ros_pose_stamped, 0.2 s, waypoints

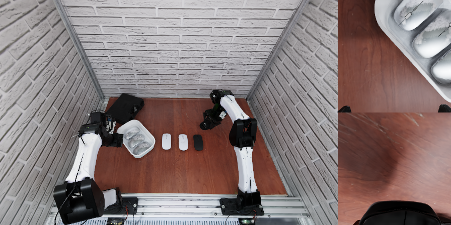R 456 -203 67, -10 21 -97, -90 -44 0, 61. L 271 351 152, 33 0 -94, 0 -100 0, 87. Camera -118 60 881, 63 -1 -77, 0 -100 1
right_pose: {position: {x: 0.4562, y: -0.2030, z: 0.0671}, orientation: {x: -0.842, y: 0.526, z: 0.099, w: 0.063}}
right_gripper: {position: 0.0614}
left_pose: {position: {x: 0.2713, y: 0.3512, z: 0.1518}, orientation: {x: 0.986, y: 0.000, z: 0.166, w: 0.002}}
left_gripper: {position: 0.0868}

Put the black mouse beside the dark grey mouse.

right_pose: {position: {x: 0.4213, y: -0.2132, z: 0.0921}, orientation: {x: -0.933, y: 0.344, z: 0.095, w: 0.038}}
right_gripper: {position: 0.0545}
left_pose: {position: {x: 0.2711, y: 0.3519, z: 0.1522}, orientation: {x: 0.986, y: 0.001, z: 0.166, w: 0.001}}
left_gripper: {position: 0.0869}
